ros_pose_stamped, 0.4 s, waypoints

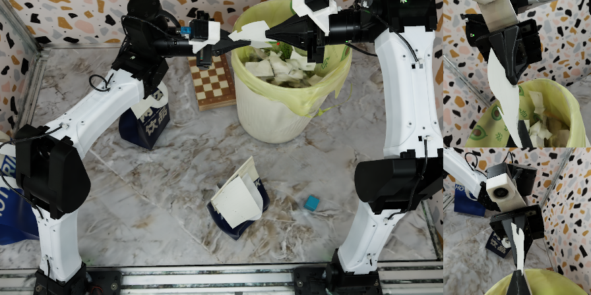R 406 -136 404, 12 97 -22, 96 -6 27, 0. L 421 -87 367, -8 -99 6, -85 4 -53, 0. Camera -21 -40 843, 42 0 -91, -2 -100 -1
right_pose: {position: {x: 0.4057, y: -0.1357, z: 0.4039}, orientation: {x: -0.508, y: -0.595, z: -0.521, w: 0.342}}
right_gripper: {position: 0.0004}
left_pose: {position: {x: 0.4214, y: -0.0875, z: 0.3674}, orientation: {x: 0.307, y: -0.613, z: 0.622, w: 0.379}}
left_gripper: {position: 0.0005}

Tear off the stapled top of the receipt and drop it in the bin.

right_pose: {position: {x: 0.3990, y: -0.1350, z: 0.4152}, orientation: {x: -0.469, y: -0.664, z: -0.547, w: 0.200}}
right_gripper: {position: 0.0000}
left_pose: {position: {x: 0.4220, y: -0.0829, z: 0.3807}, orientation: {x: 0.307, y: -0.608, z: 0.631, w: 0.370}}
left_gripper: {position: 0.0000}
